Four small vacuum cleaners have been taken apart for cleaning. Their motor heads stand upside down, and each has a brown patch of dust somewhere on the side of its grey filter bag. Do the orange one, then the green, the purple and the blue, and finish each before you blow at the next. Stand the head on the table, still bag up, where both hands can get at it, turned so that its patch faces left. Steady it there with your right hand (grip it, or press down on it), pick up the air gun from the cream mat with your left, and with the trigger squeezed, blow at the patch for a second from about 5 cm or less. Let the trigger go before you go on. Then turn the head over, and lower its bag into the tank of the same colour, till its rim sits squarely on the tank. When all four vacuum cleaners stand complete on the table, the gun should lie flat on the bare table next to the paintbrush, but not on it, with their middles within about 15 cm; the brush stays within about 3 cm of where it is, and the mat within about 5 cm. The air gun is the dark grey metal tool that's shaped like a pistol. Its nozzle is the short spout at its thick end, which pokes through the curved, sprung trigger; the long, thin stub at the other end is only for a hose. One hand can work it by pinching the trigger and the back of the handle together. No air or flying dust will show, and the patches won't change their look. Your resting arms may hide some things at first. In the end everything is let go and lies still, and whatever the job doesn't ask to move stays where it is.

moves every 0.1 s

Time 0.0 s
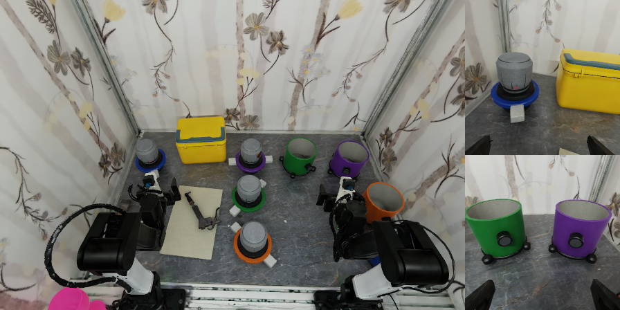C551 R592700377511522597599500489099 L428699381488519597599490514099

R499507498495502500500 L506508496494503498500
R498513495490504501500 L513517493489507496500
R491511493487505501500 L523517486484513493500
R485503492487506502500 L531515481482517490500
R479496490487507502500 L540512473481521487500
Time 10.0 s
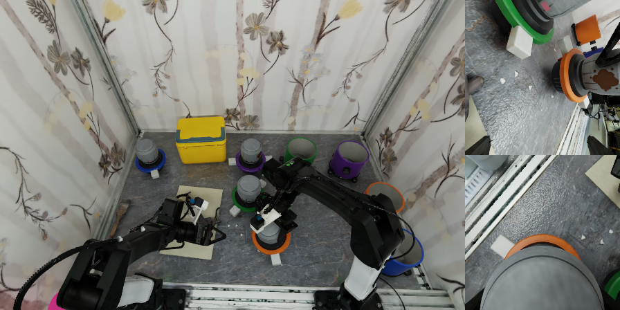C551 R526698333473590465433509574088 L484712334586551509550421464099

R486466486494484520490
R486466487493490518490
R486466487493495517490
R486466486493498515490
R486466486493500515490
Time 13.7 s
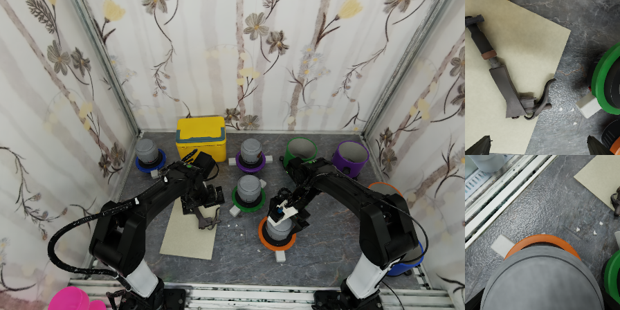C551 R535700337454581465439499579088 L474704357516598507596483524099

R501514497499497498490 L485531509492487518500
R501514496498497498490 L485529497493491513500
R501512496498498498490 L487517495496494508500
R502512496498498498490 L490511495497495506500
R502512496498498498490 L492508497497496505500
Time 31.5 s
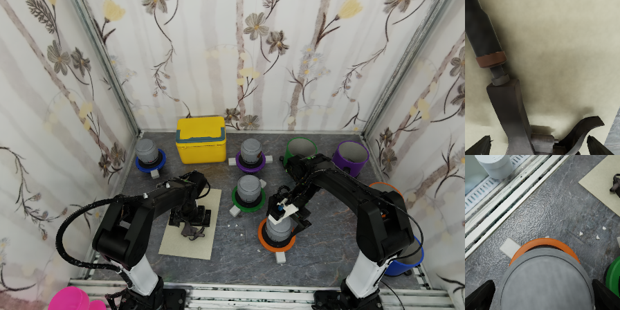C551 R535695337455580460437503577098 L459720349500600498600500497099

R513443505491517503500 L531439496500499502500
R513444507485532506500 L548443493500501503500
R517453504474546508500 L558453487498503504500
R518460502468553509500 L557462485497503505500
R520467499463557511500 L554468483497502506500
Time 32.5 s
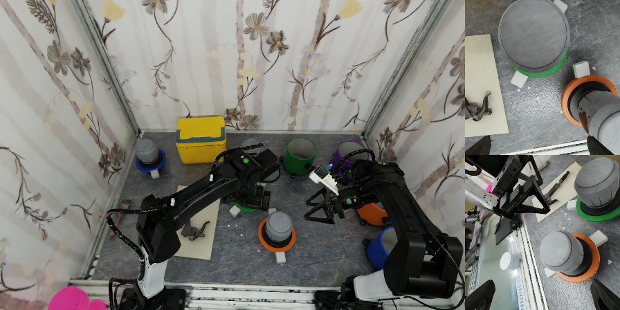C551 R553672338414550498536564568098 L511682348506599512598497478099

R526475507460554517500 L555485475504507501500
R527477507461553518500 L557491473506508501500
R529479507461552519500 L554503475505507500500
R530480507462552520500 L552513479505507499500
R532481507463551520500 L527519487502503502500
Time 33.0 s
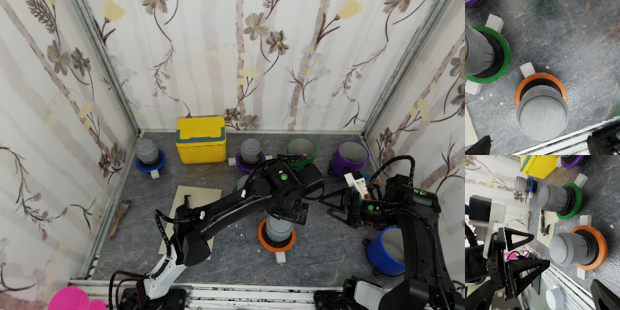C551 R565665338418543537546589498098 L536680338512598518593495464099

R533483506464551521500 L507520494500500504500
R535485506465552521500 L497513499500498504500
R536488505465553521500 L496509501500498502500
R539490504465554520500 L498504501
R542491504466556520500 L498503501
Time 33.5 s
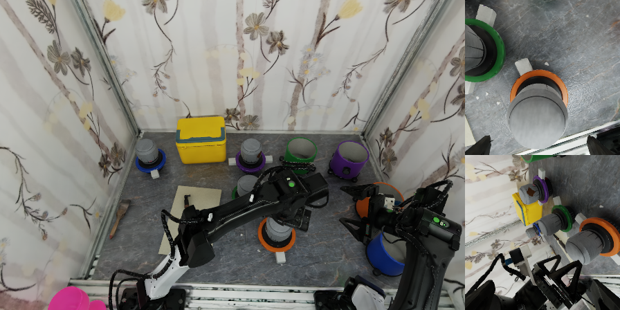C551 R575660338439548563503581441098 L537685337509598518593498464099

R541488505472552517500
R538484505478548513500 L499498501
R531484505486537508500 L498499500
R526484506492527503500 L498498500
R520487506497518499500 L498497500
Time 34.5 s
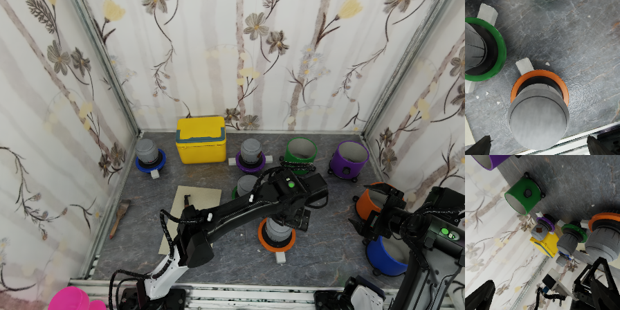C551 R585657337464560572456557430098 L536685337509598518594498465099

R509490506505503495500
R507493505504502496500
R504495502503501497500
R502497501
hold
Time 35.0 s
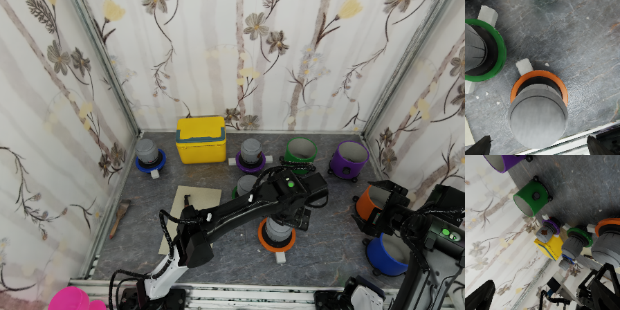C551 R587655339468559574457561433098 L536684337509598518594498465099

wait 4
L500502500
L504506503501500499500
L507511506502500497500
L503527506
L499540505501500500500
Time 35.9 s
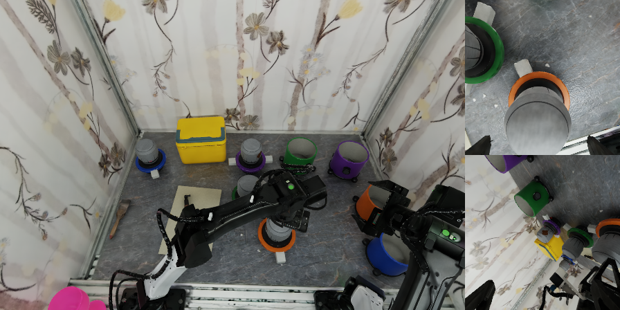C551 R587654339469559575457562434098 L536690337508598518594499465099

L500538504
L505530505501500498500
L506520505501501497500
L504513504
L501510502
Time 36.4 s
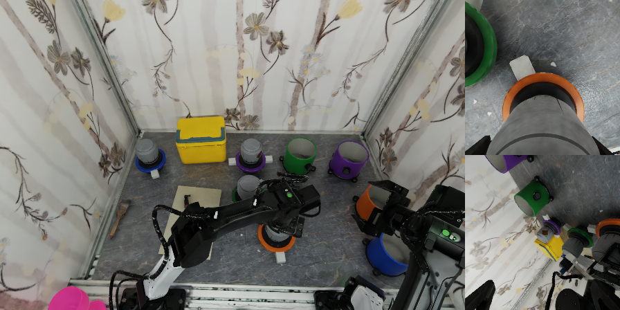C551 R587654339469559575457562434098 L535701338507598518594500466099

L500505500
hold
L501498500
hold
hold
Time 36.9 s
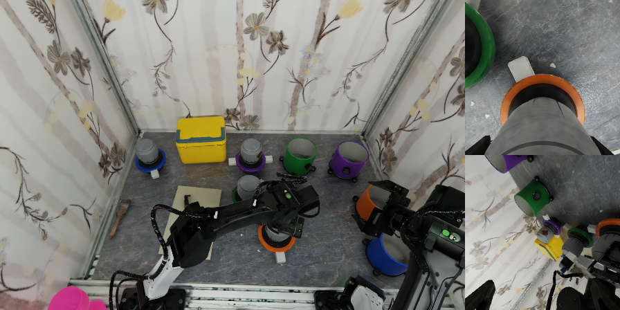C551 R587654339469559575457562434098 L535701338508598518594499466099

hold
hold
hold
hold
L500500499500500501471
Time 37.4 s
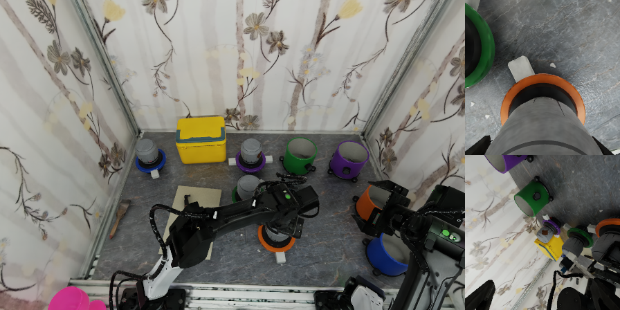C551 R587654339469559575457562434098 L535702338508598519594499465099

L500500499500500501471
L499500500500499501484
L499500500500499501483
L499500500500499501483
hold
L497490501501500501490
L494480501502500502490
L507455503501500492490
L524432507501500480490
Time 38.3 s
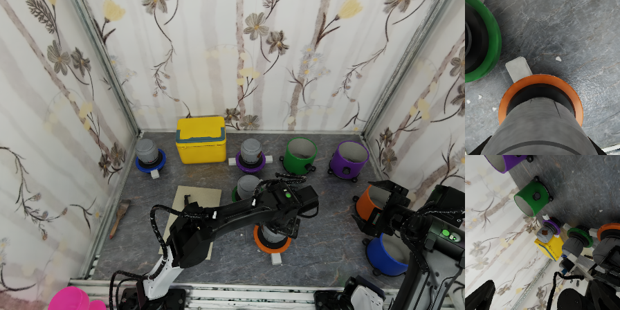C551 R587655339469559575457561434098 L532699337504599516594501465088

L540425518496497466490
L551428526493495455490
L551438529488495452490
L550441527486495451490
L553437524485497448490
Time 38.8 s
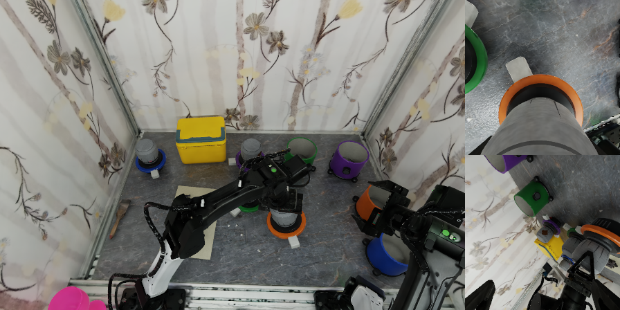C551 R587655339469559575457561434098 L540689348533594505593468480088

L559432521484498444490
L562425518484501442490
L564416517486502440490
L563412517488504440490
L561411516489506441490
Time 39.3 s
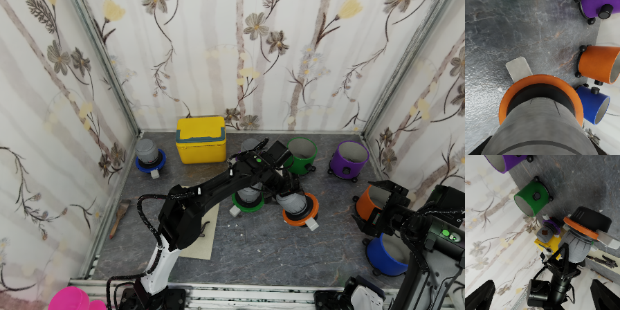C551 R587655339469559575457561434098 L548688359564577495577436506088

L555411515490509443490
L550412515492511445490
R497491506505497499500 L544415513494513447490
R493482512509494498500 L538416511495514449490
R484472517514489496500 L533414508498516451490
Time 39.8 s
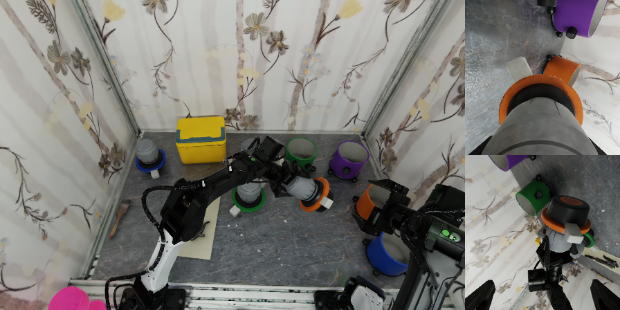C551 R587654339468558575458563434098 L556686368584554492554420527088

R476465520518485495500 L529410505501517452490
R478471517516486497500 L525407501505518454490
R483477513512490498500 L520405498508519456490
R491485509508495499500 L516406493511519459490
R494489506505497499500 L513408490514519462490
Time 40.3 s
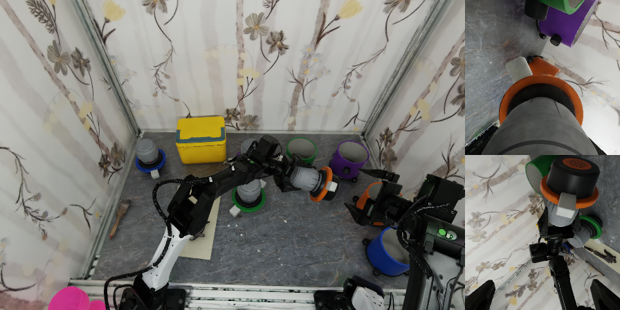C551 R579646344458548577470573439098 L562687377594533490534417545088

R498492505504499499500 L510410487517518465490
R499493504503499499500 L509411486519518467490
R499494503503499499500 L507411484521518469490
R499494503503499499500 L506412483522517471490
R499496503 L505412484523517472490
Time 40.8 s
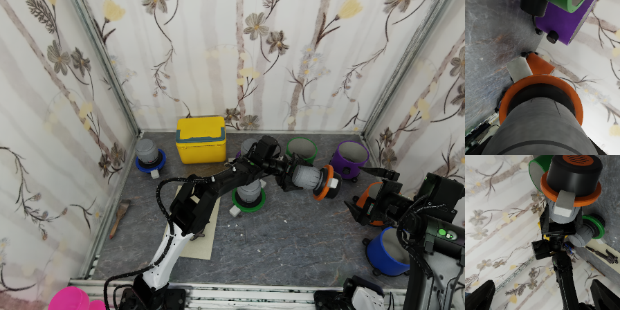C551 R579645344458547578471574440098 L564687378595528488530418549088

R499497502 L505412484523516472490
R500498501 L505412485524516472490
L505412485524516472490
L504414486524515472490
L504421486523514474490
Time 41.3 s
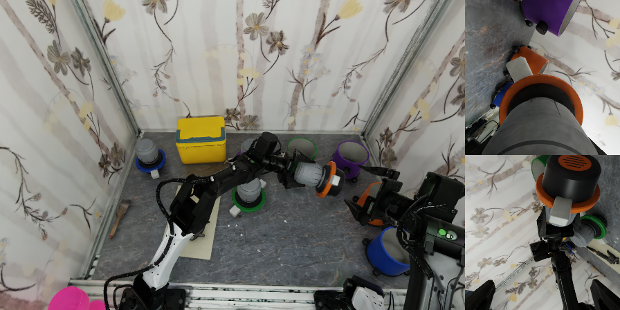C551 R579644345458546578472576441098 L565680377596521485526414545088

L502435487521512477490
L500448488518509481490
L500459491515506485490
L500466496513502488490
L500470499512500490490
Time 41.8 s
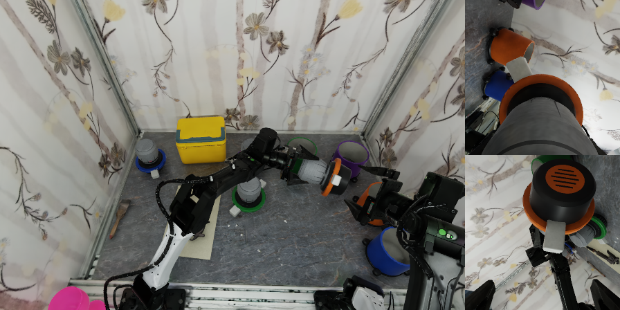C551 R579644345458545578472576441098 L565671374596512475520409536088

L500474502510498491490
L501477502509497492490
L501483502507497494490
L501491503505497496490
L501501504502497499490
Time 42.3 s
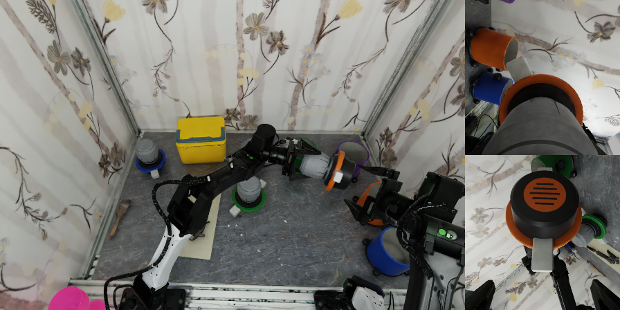C551 R579644345458545578472576441098 L565662374597505476512404526088

L502509505
L502514505498497502490
L502514505497497503490
L502511504498498502490
L502507503
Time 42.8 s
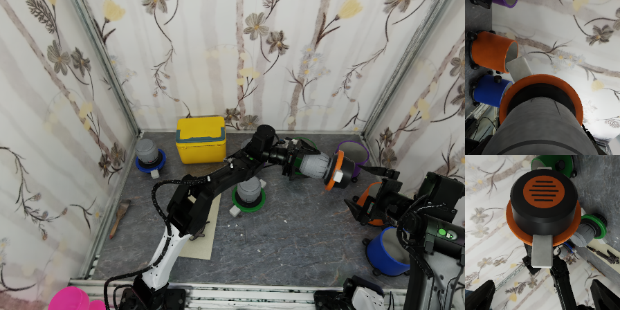C551 R579644345458545578472576441098 L565663374597506478512404527088

L502506502
L501506501
L501506500
L501505500
R500501510500501501460 L501505500
R501502519501503501460 L501505500
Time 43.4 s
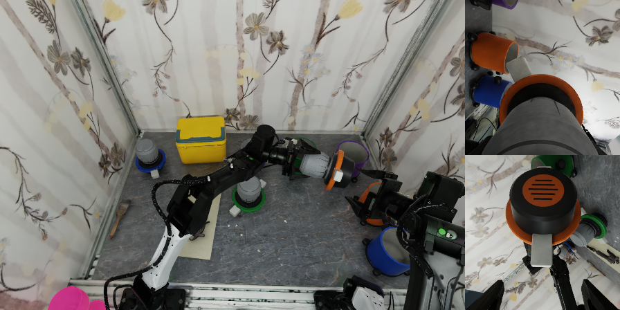C551 R578643345457545578472576441069 L565664375597506479512404527088

R495509528500502502476 L501505500
R492518533498502502495 L501505500
R492521530497503501500 L501505500
R495518526498504500500 L501504500
R499513519500505500500 L501504500
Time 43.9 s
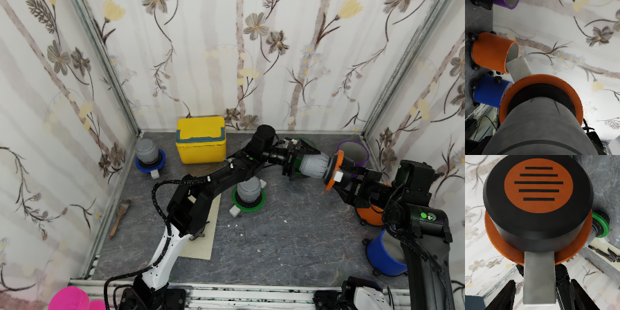C551 R572650355452547574473572436055 L565664375597506479512405527088

R500510514500504500500 L501504500
R502507509500504500500 L501503500
R503505507500504500500 L501504500
R504506505499504500500 L501503500
R504507504499504499500
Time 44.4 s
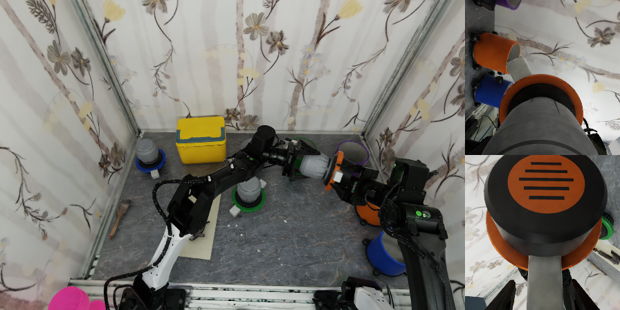C551 R572650357453546575472573437055 L565665375597507479513405528088

R504507504499503499500
R503507503499503500500 L500497500
R503505503 L500496499
R502503502 L500496499
L500496500
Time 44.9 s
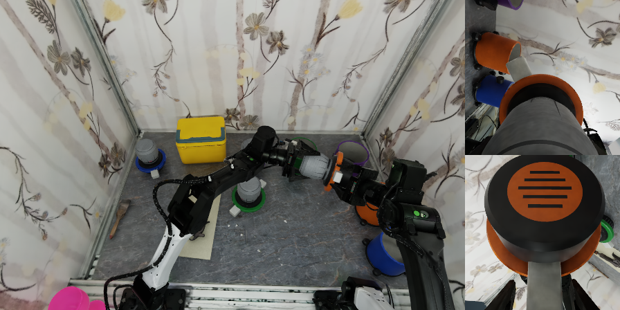C551 R573652358455547576471572437055 L565666375597507478513405528088

L500497500
L500497500
L500498500
hold
hold
R500500499500500500460
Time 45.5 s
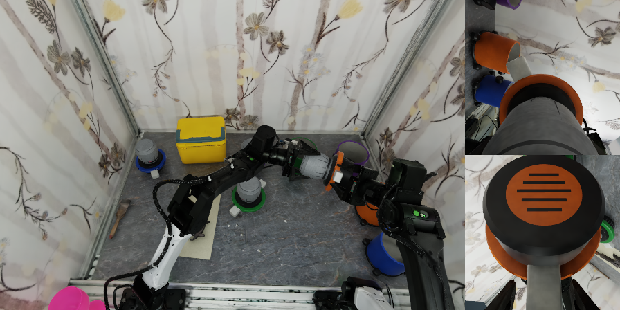C551 R573652358455547576471572437055 L565665375597507478513405528088

R500500499500500500460
R500500499500500499477
R500499500500500499483
R500499500500500499483
R499499500500500500483
hold
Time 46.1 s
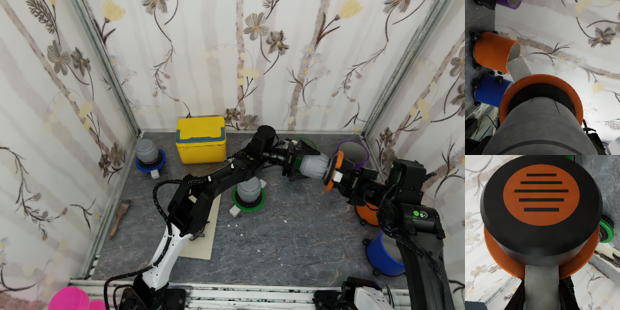C551 R572652358455547576471572437030 L565665375597507478513405528088

hold
hold
hold
R500490501505499499490 L500510501498499502514
R499481503509498498490 L501521503495499505512
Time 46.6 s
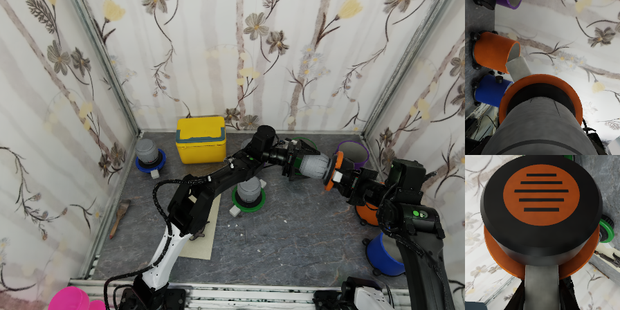C551 R572652358455548575470572437030 L565664375597506478512405527094

R499473504513498497490 L501532503493499508510
R499463506519497496490 L501546504489498511500
R498462506519497496490 L501547504489497512500
R498461506519496496490 L501547504488497512500
R498460506520496495490 L490547507488499512500
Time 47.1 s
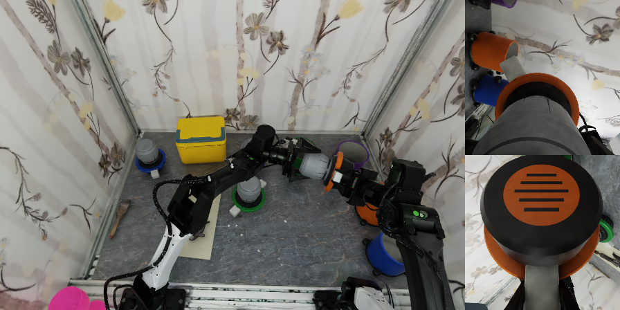C551 R572652357455548575470571437030 L565664375597506477511404526099

R498459506520496495490 L480548509487500511500
R498458506521496495490 L456553515483499515500
R499457507521497495490 L433559522479497518500
R501456508522497495490 L419560509472493526500
R502454510524498494490 L416558491467491531500
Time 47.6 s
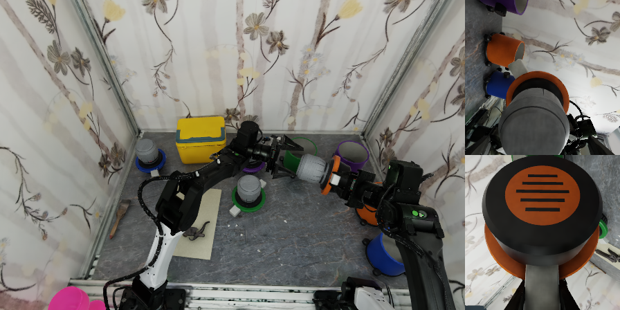C551 R571655356453551572470567432030 L548664379597509478515405528100

R503451512525497493490 L423556465463492535500
R501445514529496494490 L434561444460495536500
R500439516532495494490 L439572433455496538500
R499437516532495494490 L435581433452494541500
R499438516531495495490 L431582433451492542500
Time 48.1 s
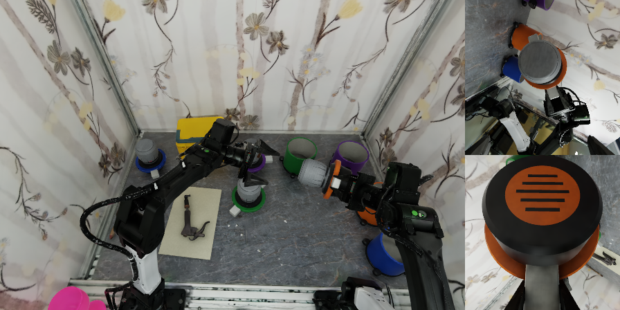C551 R572656355455554571471567431030 L527657364595524482530414541100

R498440516530496496490 L426578432451491543500
R498446516527496497490 L423574426450491543500
R499456517523498497490 L422569421450492542500
R506473514516499492490 L420568416449492543500
R513488512510502486490 L418564413448493543500
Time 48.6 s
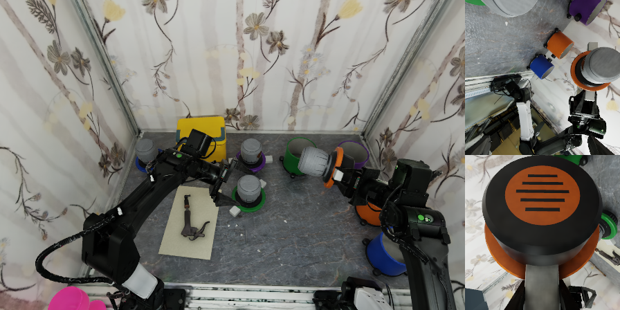C551 R571646355452543577476578441030 L505660347589544485543434561100

R523498509503503477490 L423560415449493540500
R533506507498505469490 L427555418450493537500
R544511507494507461490 L441550427454495531500
R552517506491509456490 L454545437458496526500
R556519504488508453490 L467542448461498521500
